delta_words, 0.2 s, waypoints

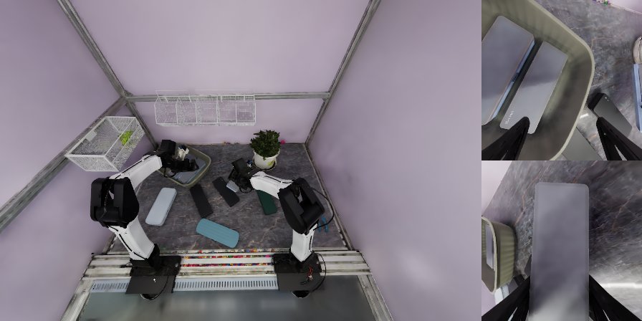R -28 722 450, -31 82 48, 82 49 -30, 68. L -297 683 502, 33 86 39, 94 -31 -12, 89. Camera 794, 0 77 63, 100 0 0

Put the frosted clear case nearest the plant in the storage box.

R left 24 up 52 near 3 tipaway 6 ccw 3 tipleft 20 close 41 L right 37 up 46 away 8 tipaway 7 ccw 7 tipright 24 open 1
